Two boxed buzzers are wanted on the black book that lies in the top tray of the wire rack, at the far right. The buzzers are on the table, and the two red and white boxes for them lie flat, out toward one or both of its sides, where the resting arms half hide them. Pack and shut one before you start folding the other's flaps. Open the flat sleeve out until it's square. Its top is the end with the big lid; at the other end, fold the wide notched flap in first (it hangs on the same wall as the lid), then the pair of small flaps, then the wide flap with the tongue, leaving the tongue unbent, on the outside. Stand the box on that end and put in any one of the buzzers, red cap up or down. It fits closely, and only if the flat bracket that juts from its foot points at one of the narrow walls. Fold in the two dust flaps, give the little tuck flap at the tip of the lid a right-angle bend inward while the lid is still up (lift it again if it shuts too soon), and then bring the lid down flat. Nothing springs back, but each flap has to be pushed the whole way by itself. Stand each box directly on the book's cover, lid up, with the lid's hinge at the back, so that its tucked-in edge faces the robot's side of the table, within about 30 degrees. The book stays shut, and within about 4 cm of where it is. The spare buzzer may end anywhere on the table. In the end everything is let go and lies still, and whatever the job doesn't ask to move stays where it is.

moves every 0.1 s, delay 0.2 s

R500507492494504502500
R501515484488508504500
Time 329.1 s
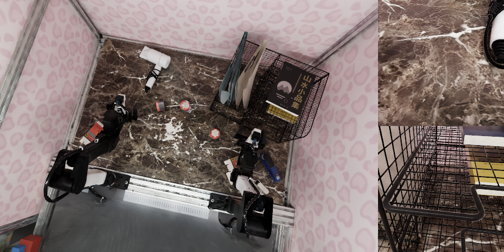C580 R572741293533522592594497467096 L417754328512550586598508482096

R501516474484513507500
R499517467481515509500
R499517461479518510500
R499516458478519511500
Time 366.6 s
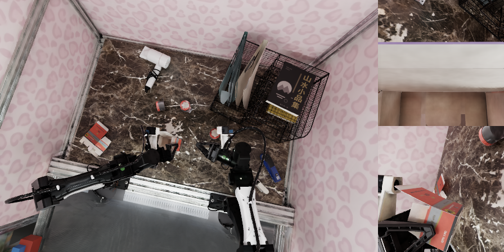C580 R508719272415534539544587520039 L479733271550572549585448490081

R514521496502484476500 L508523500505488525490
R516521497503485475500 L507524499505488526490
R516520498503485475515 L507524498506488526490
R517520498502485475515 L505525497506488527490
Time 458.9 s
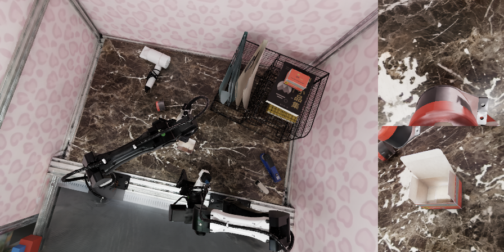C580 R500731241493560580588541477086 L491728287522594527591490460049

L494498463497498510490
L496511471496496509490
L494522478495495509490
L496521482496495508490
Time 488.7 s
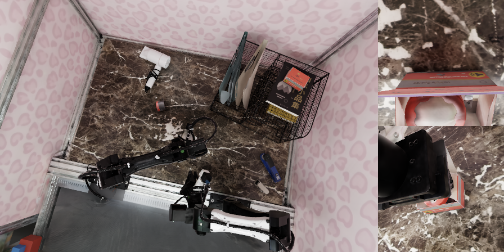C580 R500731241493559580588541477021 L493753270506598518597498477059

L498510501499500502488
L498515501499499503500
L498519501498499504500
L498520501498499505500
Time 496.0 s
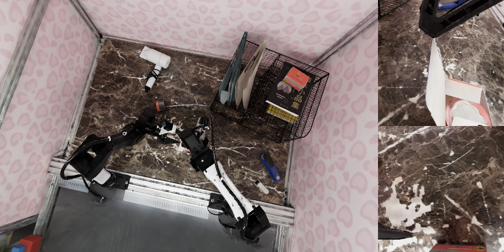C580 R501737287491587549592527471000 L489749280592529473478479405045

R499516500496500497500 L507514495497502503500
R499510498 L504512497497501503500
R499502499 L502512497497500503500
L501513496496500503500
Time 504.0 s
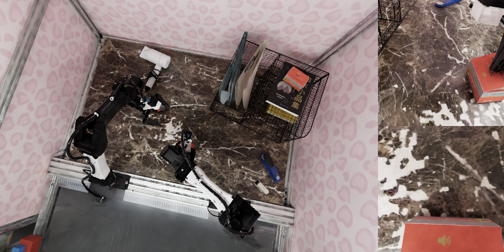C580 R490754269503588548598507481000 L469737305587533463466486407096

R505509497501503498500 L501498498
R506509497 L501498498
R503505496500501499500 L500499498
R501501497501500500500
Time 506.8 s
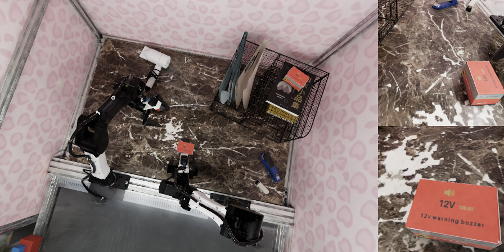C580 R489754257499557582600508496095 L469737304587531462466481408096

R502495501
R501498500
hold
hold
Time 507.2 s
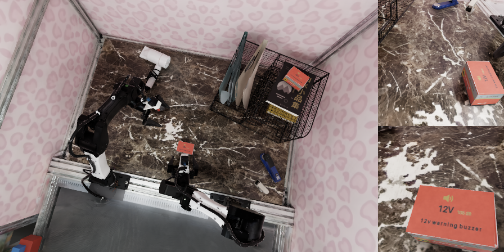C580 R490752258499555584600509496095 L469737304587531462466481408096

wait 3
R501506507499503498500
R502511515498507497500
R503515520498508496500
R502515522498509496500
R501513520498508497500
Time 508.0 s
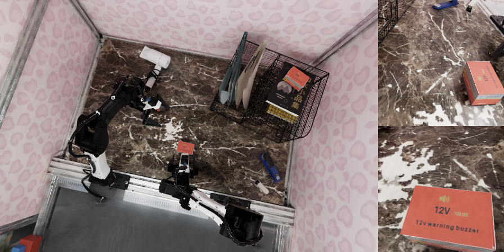C580 R491756261505556583599504491095 L469737304587531462466482408096

R499512520498507497500
R500513520498507497500
R500514520498507497500
R499510514499505498500
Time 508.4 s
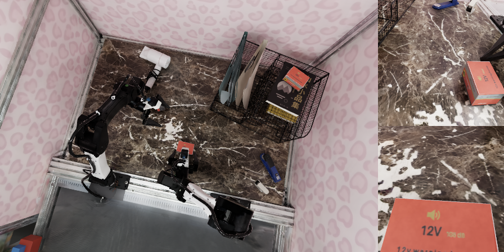C580 R492760266513557581599500484095 L469737304587531462466482408096

R498506509499503499500
R498502505500502500475
R498501505500502500475
R498501505500502500487
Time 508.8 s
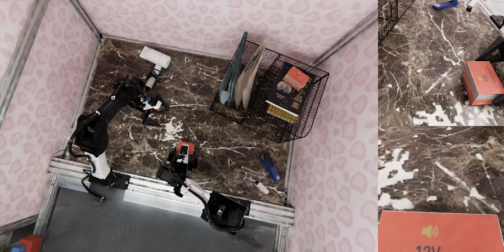C580 R492761268516558580598499482083 L469737304587531462466482408096

R498502505500502500490
R499502504500502500490
R501502502499501499490
R510482499498500496490
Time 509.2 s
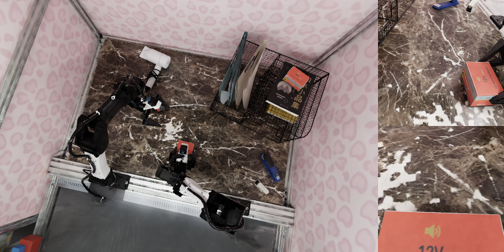C580 R491761269517557580598499480081 L469737304587531462466482408096

R518461497496500493490
R531448501497498492490
R540443506498497493490
R551453507497496491490
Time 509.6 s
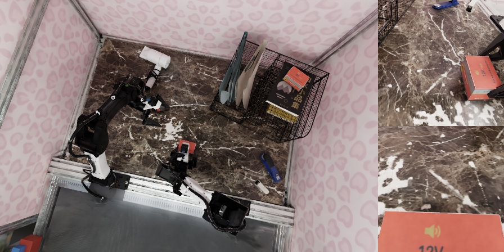C580 R497750271520557580598497478081 L469737304587531462466482408096

R556465505495494488490
R555473502493492488490
R552473503493492491490
R548471504494491495490
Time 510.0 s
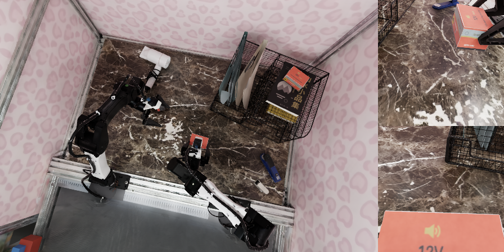C580 R513737274524555580597492476081 L469737304587531462466482408096

R545471504495491497490
R543471505496490499490
R539469506497490501490
R537465509498490503490
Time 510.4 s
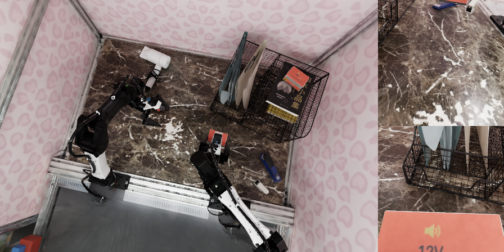C580 R532725277527557578596490473081 L469737304587531462466482408096

R534458512501489506490
R534455515502489506490
R533454515503489506490
R532455518503489505490
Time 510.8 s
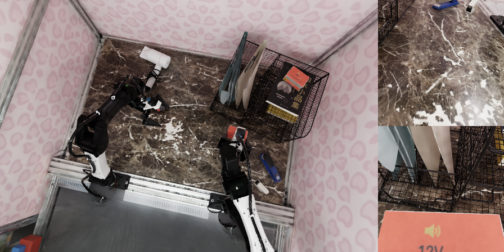C580 R552715280529559575595493469081 L469737304587531462466482408096

R533457520503490505490
R527465520502490504490
R521469519502490503490
R517471519503491502490
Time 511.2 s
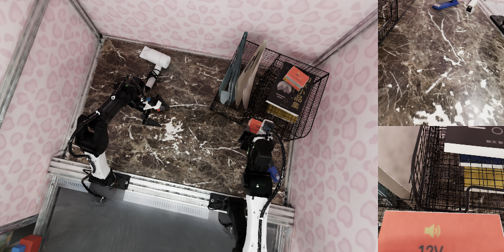C580 R572702286529561574593498464081 L469737304587531462466482408096

R507477515503491502490
R510477517503493501490
R514476519503494501490
R521472522503496501490
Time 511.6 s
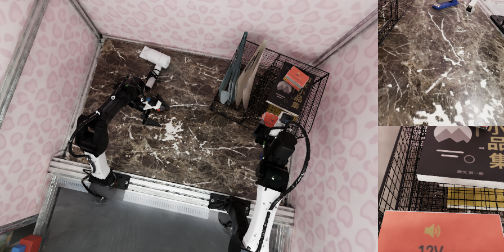C580 R579697290528563573594500465081 L469737304587531462466482408096

R514477518504495500490
R508478516504494500490
R505480515504494499490
R507477517505495499490
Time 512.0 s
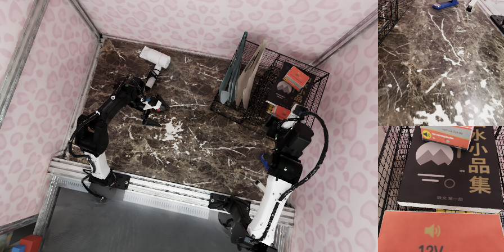C580 R587693294529563572593500463081 L469737304587531462466482408096

R506479516505495499490
R503482513505495499490
R501483511505495499490
R500484510505495499490
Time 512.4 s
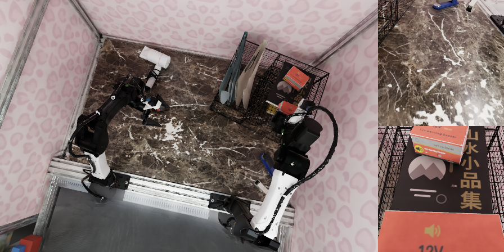C580 R592690298531563572592499461081 L469737304587531462466482408096

R499484511505495499490
R499484511505494499490
R498485510505494499490
R497485509505494499490
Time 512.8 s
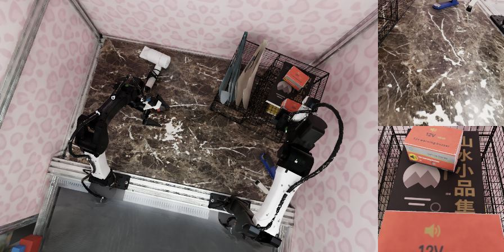C580 R594688300531563571592499460081 L469737304587531462466482408096

R496486508505494499490
R495486508505494499490
R494487507505494499490
R493488507505494499490
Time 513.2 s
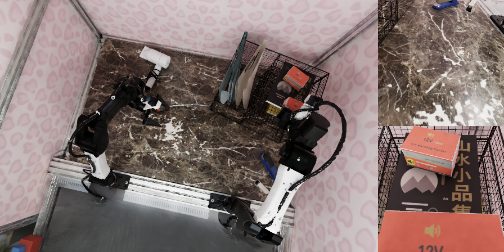C580 R595688300532562571592499460081 L469737304587531462466482408096

R493488507505494500490
R493488507505494500490
R493488507505494499490
R494489505504495499490
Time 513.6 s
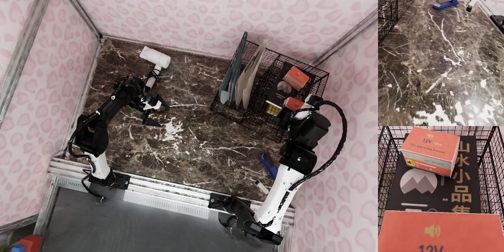C580 R595687301531562572592500461081 L469737304587531462466482408096

R496491504504497499490
R498491503503498499490
R499493503503499499490
R500495501
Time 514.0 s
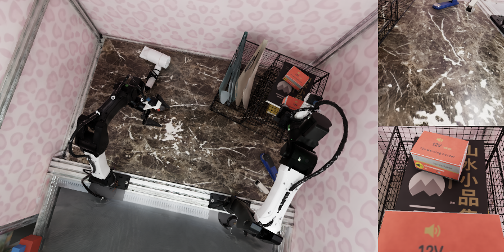C580 R594686302528561574594501465081 L469737304587531462466482408096

R500497501
hold
hold
hold
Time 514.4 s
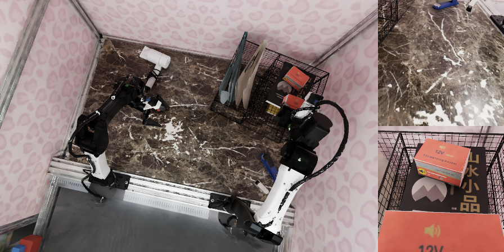C580 R594685302528559576594501465081 L469737304587531462466482408096

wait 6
R505508511501498499490
R509515523503496499490
R512523534504494499490
R515537538501493500490
R516545537498493501490
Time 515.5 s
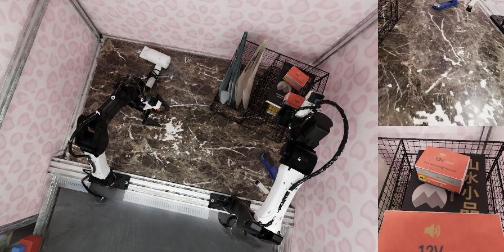C580 R596686307527555579595500468081 L469737304587531462466482408096

R514545533497494501490
R511535529497495501490
R509529526497497501490
R508520521498497501490
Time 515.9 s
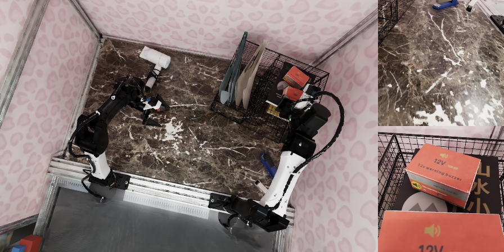C580 R600696315524558578596500471081 L469737304587531462466482408096

R508510519
R508502517
R509500516
R509503516
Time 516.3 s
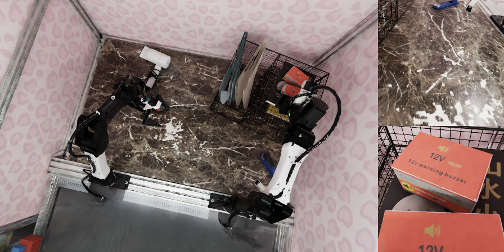C580 R602701320522560577596500472081 L469737304587531462466482408096

R510507515
R509509515498499502490
R509510514497499502490
R509510513497499502490
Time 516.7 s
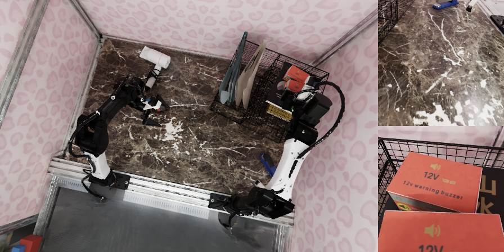C580 R605699325523557579596500472081 L469737304587531462466482408096

R509512512497499502490
R507513508497499502490
R504514505497499502490
R497513496497499502490
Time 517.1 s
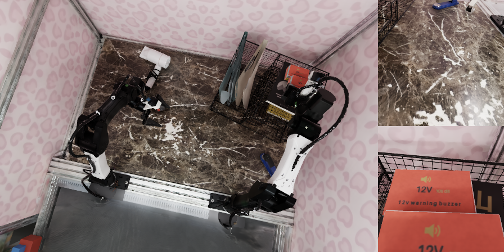C580 R608698328524556579596499472081 L469737304587531462466482408096

R492511489497500502490
R488511483497501502490
R486504481
R488495483
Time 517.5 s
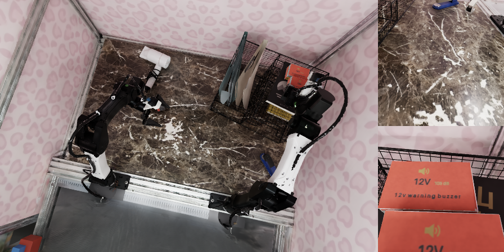C580 R607703326523560577596500471081 L469737304587531462466482408096

R491493489
R492497493
R492502494
R491505493499501502490
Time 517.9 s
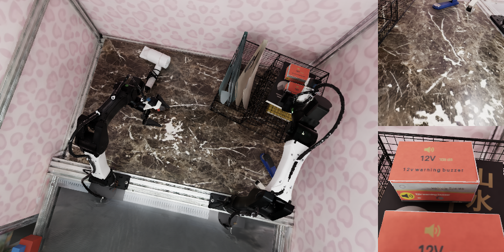C580 R604700321524558578596500471081 L469737304587531462466482408096

R491503492
R491500492
R491499492
R493501494
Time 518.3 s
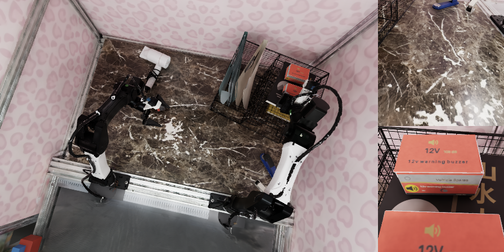C580 R602701319524559577596500471081 L469737304587531462466482408096

R495501497
R496503498
R497503499
R497503499
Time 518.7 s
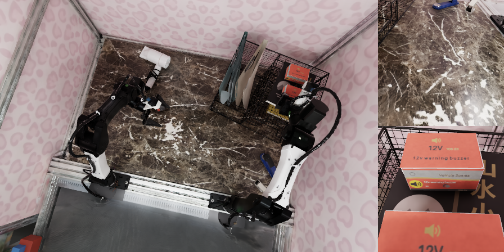C580 R601701318524559577595500470081 L469737304587531462466482408096

R497503499
R497503499
R498501499
hold
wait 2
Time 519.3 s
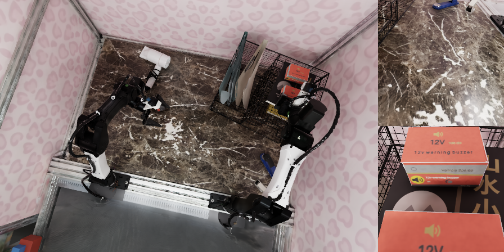C580 R601701318523559577595501470081 L469737304587531462466482408096

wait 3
R500503501
R501506502501500499490
R500511501500500500490
R500514500
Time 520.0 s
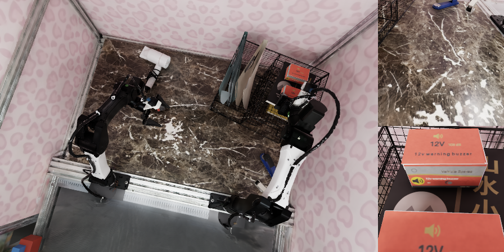C580 R601702318524559577595501470081 L469737304587531462466482408096

R499508500
R499508500
R499508500
R499508500
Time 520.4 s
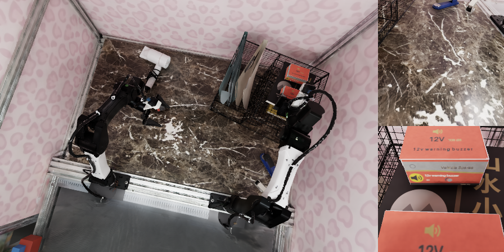C580 R601703318524557578595500470081 L469737304587531462466482408096

R499508500497500501516
R499508500497500501516
R500508500497500501512
R500508499
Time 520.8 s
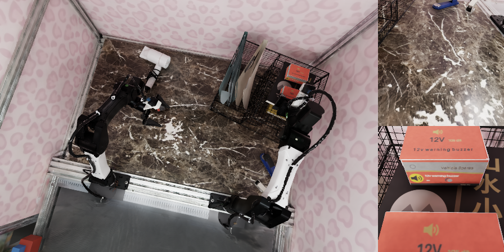C580 R600703318524557578595500470096 L469737304587531462466482408096

R501508499
R501508499
R501507500
R501506500
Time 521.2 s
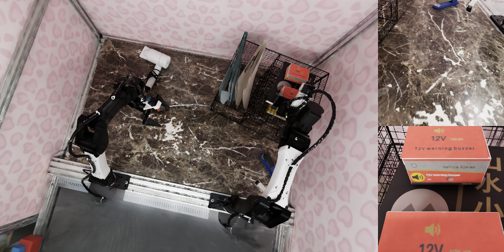C580 R600704317524558578595500470096 L469737304587531462466482408096

R499499494500501500500
R497492487
R495486481502501499500
R493477476504501498500
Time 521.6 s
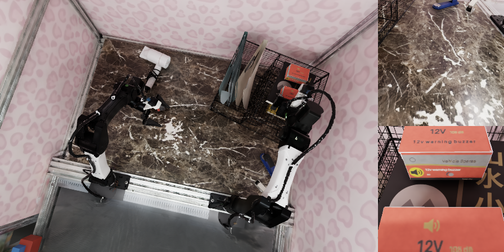C580 R600705317524560576595501470096 L469737304587531462466482408096

R491470473505501498500
R490471472505501498500
R489472468502500500500
R488473464499500502500
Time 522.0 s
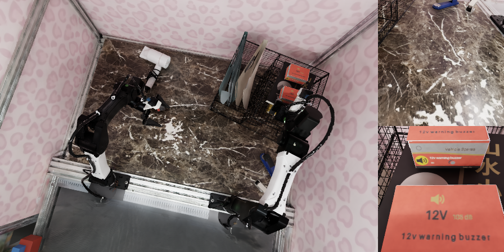C580 R597700310525558578595500470096 L469737304587531462466482408096

R491469461
R491462461499499500500
R493466472
R493475483502497499500
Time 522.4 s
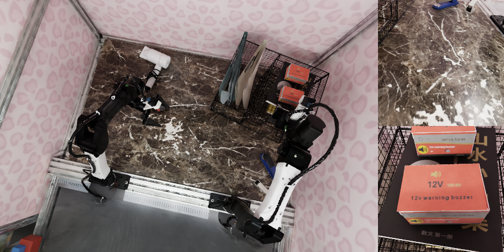C580 R595695301525561575595501467096 L469737304587531462466482408096

R494486491502497499500
R495491495502497500500
R497489496502498499500
R497489497503498499500
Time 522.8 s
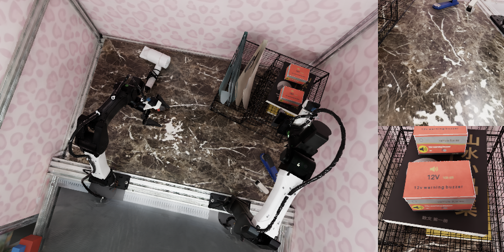C580 R594691297525561575595501468096 L469737304587531462466482408096

R498488497503498499500
R498488498503499498500
R499490499503499498500
R499494500
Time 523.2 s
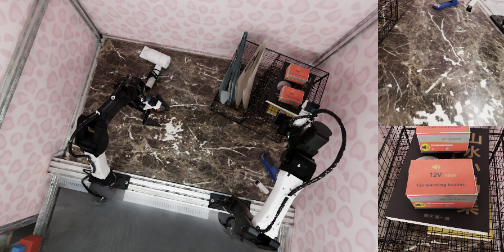C580 R594689296524560576595501470096 L469737304587531462466482408096

R500498501
R501500502
R501500502
R501500502
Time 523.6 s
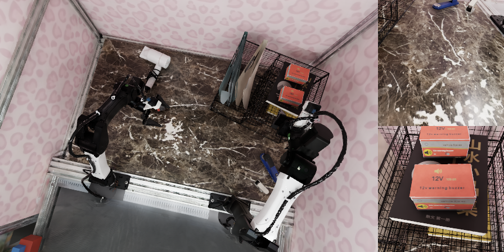C580 R593688296524559577595500470096 L469737304587531462466482408096

R501500502
R501500502
R501501502
hold
R501502501
R501502500
R501503500
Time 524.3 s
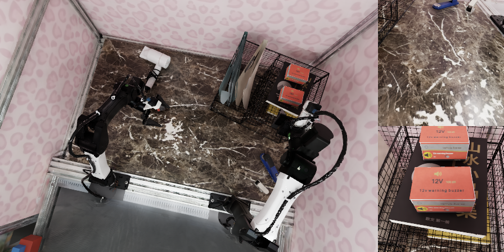C580 R594687296524558577595500470096 L469737304587531462466482408096

R500503500
R500503500
R500503500
R500503500
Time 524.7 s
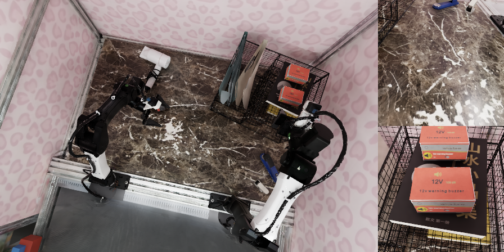C580 R594687296524558577595500470096 L469737304587531462466482408096

R500503500
R500503500
R501503500
R501502500
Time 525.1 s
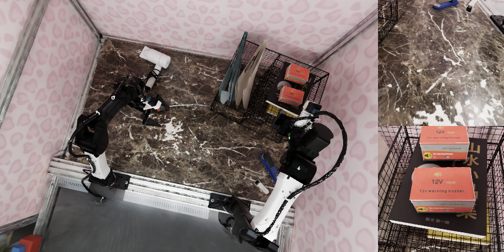C580 R594687296524558577595500470096 L469737304587531462466482408096

R500502500
R500502500
R500502500
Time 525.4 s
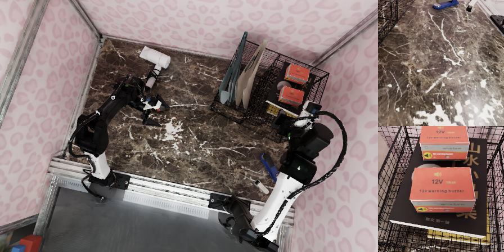C580 R594687296524558577595500470096 L469737304587531462466482408096

done
